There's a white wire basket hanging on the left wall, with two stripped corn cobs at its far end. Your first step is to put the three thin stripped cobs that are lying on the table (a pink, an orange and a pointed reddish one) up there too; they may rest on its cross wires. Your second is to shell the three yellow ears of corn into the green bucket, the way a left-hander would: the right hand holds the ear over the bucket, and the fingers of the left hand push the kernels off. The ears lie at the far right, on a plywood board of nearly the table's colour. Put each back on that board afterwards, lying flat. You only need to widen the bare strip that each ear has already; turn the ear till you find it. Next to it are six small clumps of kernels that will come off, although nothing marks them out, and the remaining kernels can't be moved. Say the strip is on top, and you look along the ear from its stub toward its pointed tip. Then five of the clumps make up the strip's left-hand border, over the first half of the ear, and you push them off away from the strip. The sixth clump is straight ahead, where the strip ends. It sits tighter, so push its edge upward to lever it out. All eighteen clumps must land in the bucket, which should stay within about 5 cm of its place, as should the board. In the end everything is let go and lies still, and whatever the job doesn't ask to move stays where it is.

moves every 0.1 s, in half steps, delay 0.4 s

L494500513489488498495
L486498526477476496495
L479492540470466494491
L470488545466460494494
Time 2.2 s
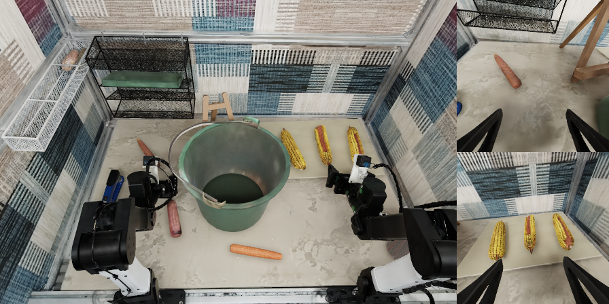C552 R600694388501523597600506497094 L443707385507546589600492496094

L466500534459456494491
L467516525452456492494
L466528517450454493491
L467528514449454493494
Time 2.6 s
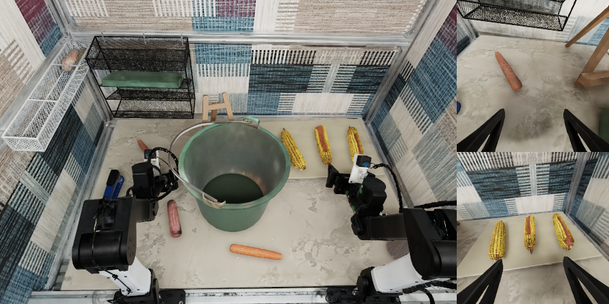C552 R600694388501523597600506497094 L443705391501553585599490505085

L466524513449454493491
L468518512450454493494
L469518507451454495491
L471520502449454495494
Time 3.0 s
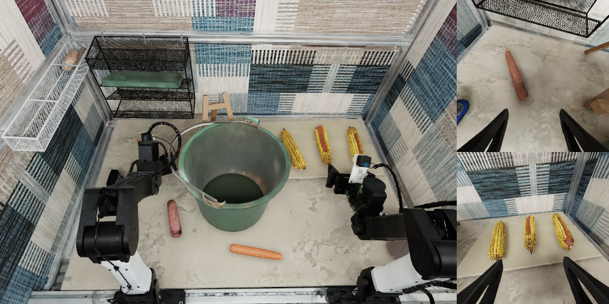C552 R600694388501523597600506497094 L439703399488567573596489526074

L473536497456462497494
L474550493463470499500
L475564484472480500500
L479562489481488501500
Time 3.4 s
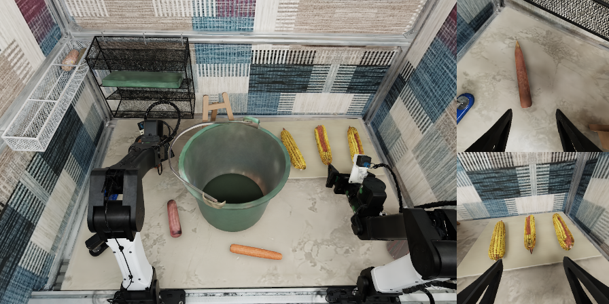C552 R600694388501523597600506497094 L436703406479579558589491544064

L483544494490492502500
L482530503495494504500
L481526505499494503500
L479528508500494504500
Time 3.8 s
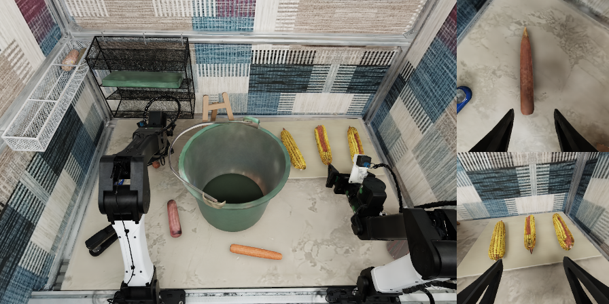C552 R600694388501523597600506497094 L434710408475588539582498557058

L479522506500494504500
L480522503500494504500
L479522501497496503500
L479526501497496503500
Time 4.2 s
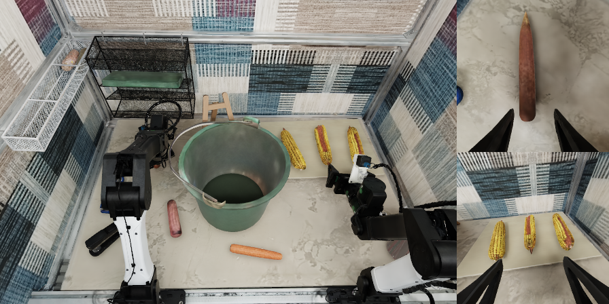C552 R600694388501523597600506497094 L434715408475590537582499558058

L478530499497496503500
L481528501497496503500
L484522497497496503486
L485518495497496503486
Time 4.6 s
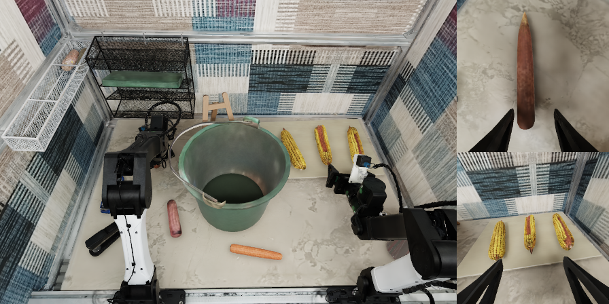C552 R600694388501523597600506497094 L433717409475589538581499558058

L485516495497496503492
L485514495495496504500
L485514493495496504500
L485514493495496504500
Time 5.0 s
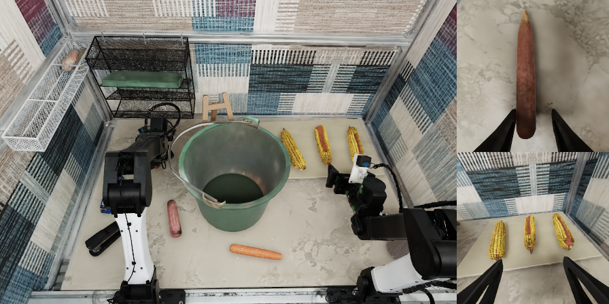C552 R600694388501523597600506497094 L432719410474589538581499559052

L487512494497498503492
L490506495497498503492
L495502498
hold
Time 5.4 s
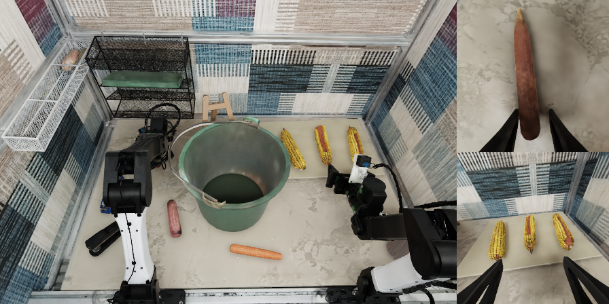C552 R600694388501523597600506497094 L432719410474589537581499559044

hold
hold
L500498500500500500464
L502498499500500500464
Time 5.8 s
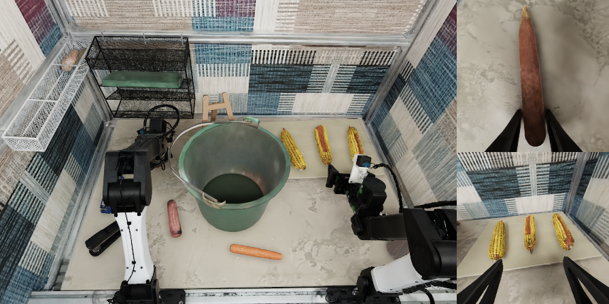C552 R600694388501523597600506497094 L430721410473589536580501560037

L502498499500500500473
L500498500500500500473
L500498500500500500473
hold
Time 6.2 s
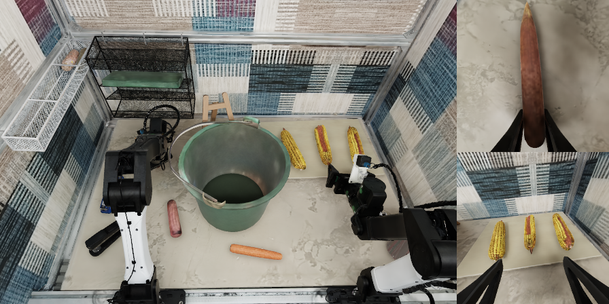C552 R600694388501523597600506497094 L430721409472589536580501560029

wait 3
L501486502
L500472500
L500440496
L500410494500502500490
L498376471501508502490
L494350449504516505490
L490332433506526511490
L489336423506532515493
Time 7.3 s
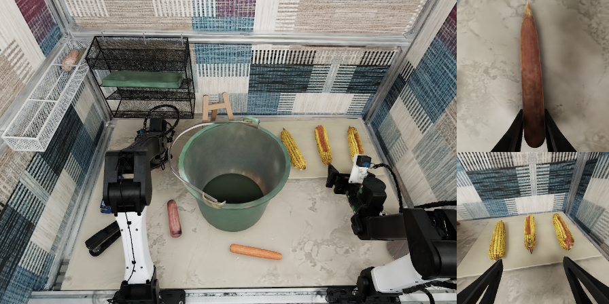C552 R600694388501523597600506497094 L430720408472591532580503560029

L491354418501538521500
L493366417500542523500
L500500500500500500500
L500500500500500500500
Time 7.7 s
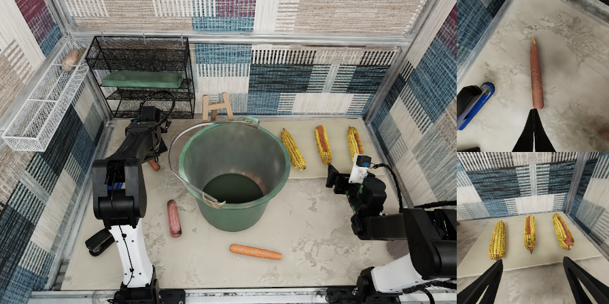C552 R600694388501523597600506497094 L429702404472589536583504556000

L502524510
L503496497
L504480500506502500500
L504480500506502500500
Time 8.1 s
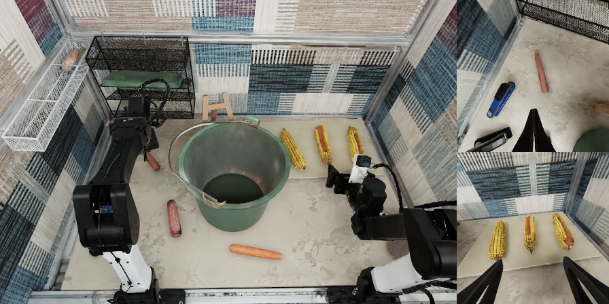C552 R600694388501523597600506497094 L428682395470585543589509544000

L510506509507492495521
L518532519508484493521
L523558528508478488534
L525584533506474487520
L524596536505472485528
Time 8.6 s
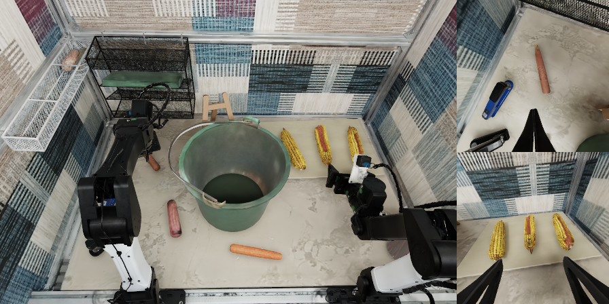C552 R600694388501523597600506497094 L428686396470587540589510545000

L520592535505472485519
L508578533508478488508
L501568532509486495500
L502548523508492497500
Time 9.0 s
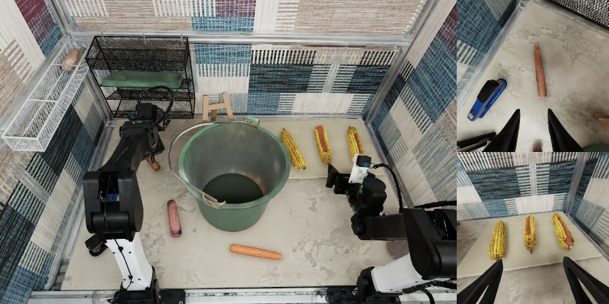C552 R600694388501523597600506497094 L430694398470588538584505554044

L501544521506496498500
L499540520506498498500
L497538516
L500540511
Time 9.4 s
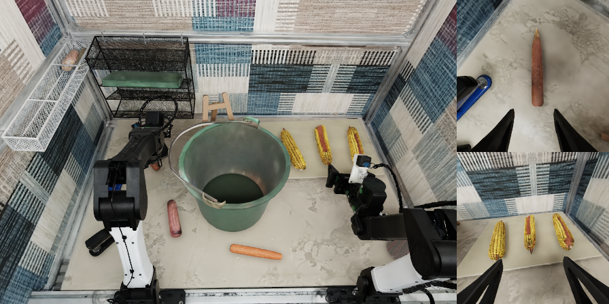C552 R600694388501523597600506497094 L431706402471589535579502561058

L499538509
L497536510
L498530507
L498530505
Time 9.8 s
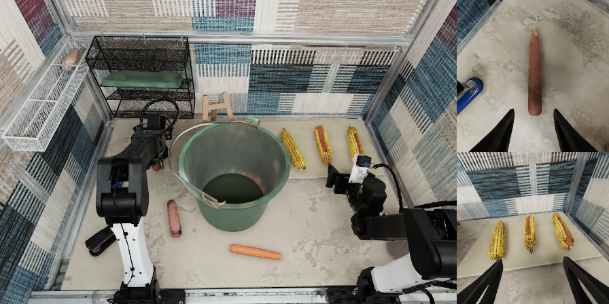C552 R600694388501523597600506497094 L431710404470588537578500562058

L496530506
L496534506
L495536504
L496532501
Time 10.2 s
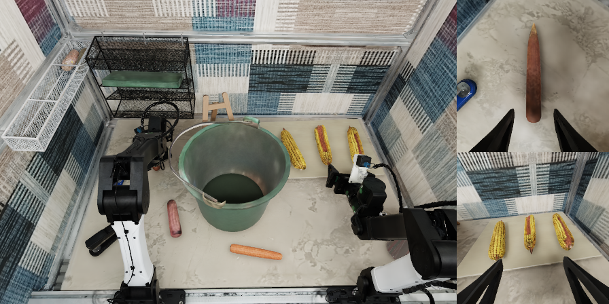C552 R600694388501523597600506497094 L431713405470588537578500562058

L496524501499500498486
L498520501499500498486
L498518501499500498493
L498518501
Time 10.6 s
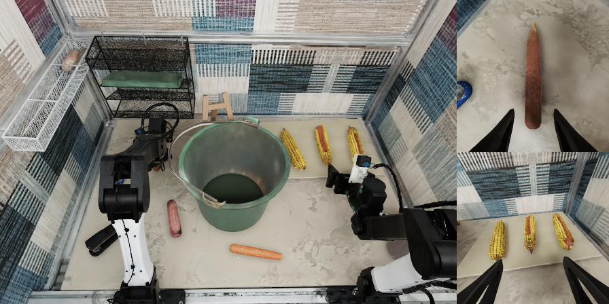C552 R600694388501523597600506497094 L431715406470588537578500562058

L498518501
L500516500
L502510499499502498492
L502504499501502497492
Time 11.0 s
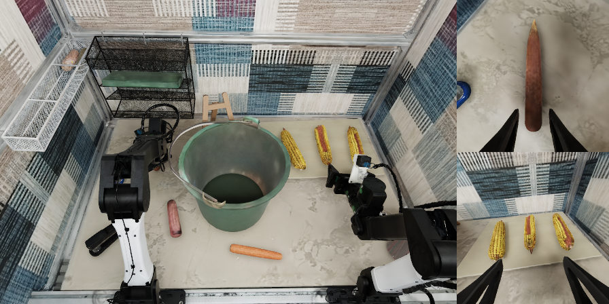C552 R600694388501523597600506497094 L430716406470588538578500562044

L503500501
hold
L503496501
L503496501
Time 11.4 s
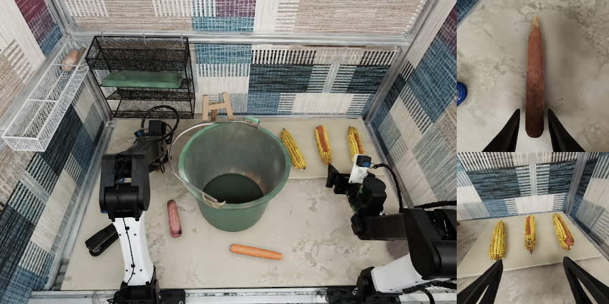C552 R600694388501523597600506497094 L430718406470588537578500563039

L501496502501500502464
L500496500501500502464
L500496500501500502475
L500496500501500502475
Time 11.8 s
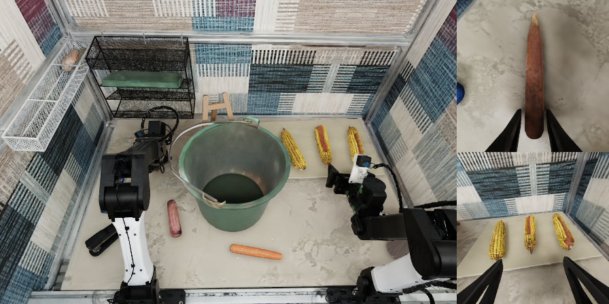C552 R600694388501523597600506497094 L430719406471588537578499562036

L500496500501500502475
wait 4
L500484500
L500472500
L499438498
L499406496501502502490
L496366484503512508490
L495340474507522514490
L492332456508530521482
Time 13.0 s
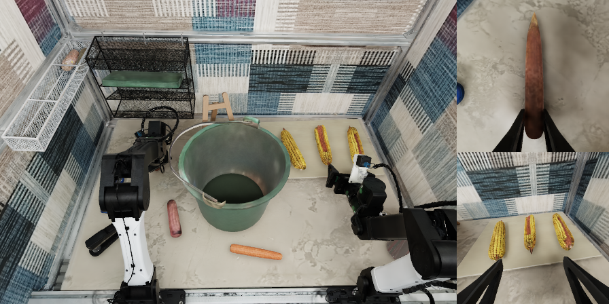C552 R600694388501523597600506497094 L430718405471588537578500562026

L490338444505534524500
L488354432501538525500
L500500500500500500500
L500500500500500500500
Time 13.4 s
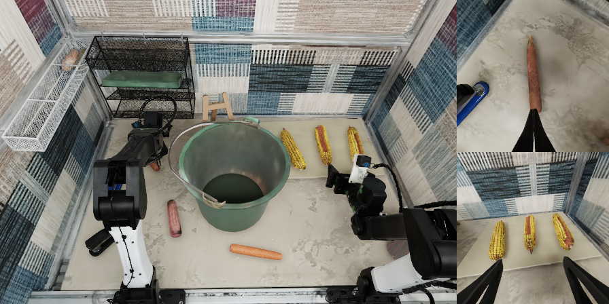C552 R600694388501523597600506497094 L430702403471586541582501557000

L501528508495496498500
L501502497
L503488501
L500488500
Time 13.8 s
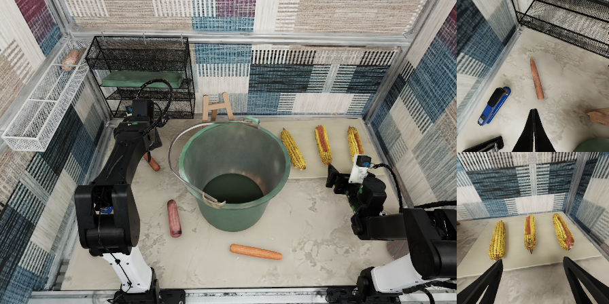C552 R600694388501523597600506497094 L429682399469581550588505547000

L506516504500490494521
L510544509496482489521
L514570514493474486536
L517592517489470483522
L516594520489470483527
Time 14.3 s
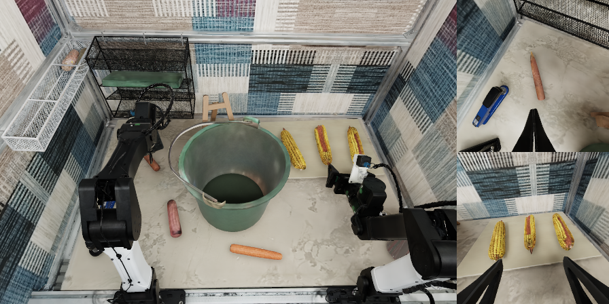C552 R600694388501523597600506497094 L429686399469582548588506548003

L511582524494468483517
L501568525498476488507
L496562525502484493500
L497542520503492497500
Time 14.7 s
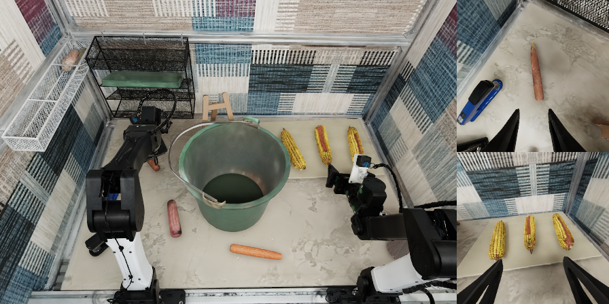C552 R600694388501523597600506497094 L431696399469586540583504556046

L497540520503494497500
L495546515
L495548510
L496550506497498499495
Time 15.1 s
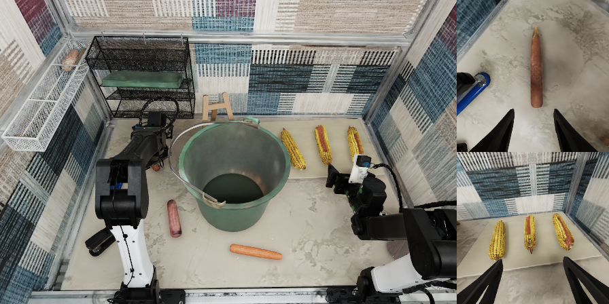C552 R600694388501523597600506497094 L432706401470589534577502564058

L494548502497498499495
L492546503
L492540503
L492540501
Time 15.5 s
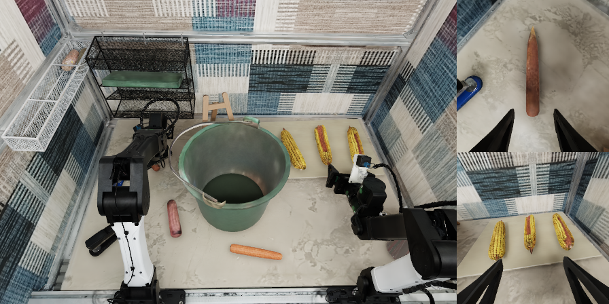C552 R600694388501523597600506497094 L432710404469588536576500565056

L491540499
L491542499
L489546498495498498500
L490542497495498498500
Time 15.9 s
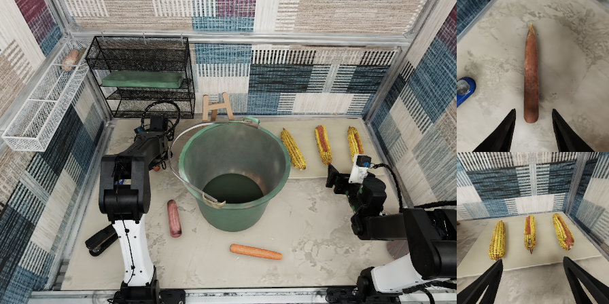C552 R600694388501523597600506497094 L432713405469588537576500565053

L492536495495498498500
L493530494495498498500
L495528493495498498500
L495528493495498498500
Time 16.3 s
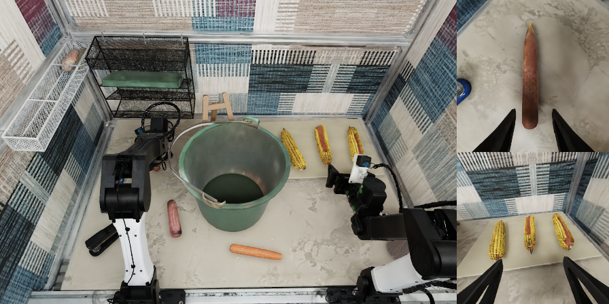C552 R600694388501523597600506497094 L431715406469588537576499565053

L495528493495498498500
L495526493495498498500
L498518494
L499506498
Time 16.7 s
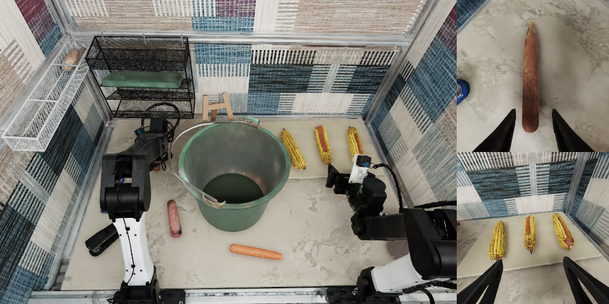C552 R600694388501523597600506497094 L431716406469588537576499565053

hold
L503498503
hold
hold
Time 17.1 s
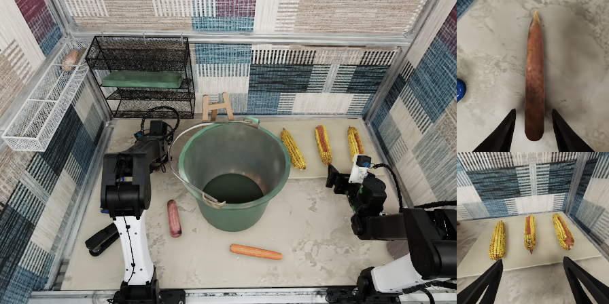C552 R600694388501523597600506497094 L430719405469589534575501566053

hold
L499500503500500500493
L496504506500500500493
L494506507500500500491
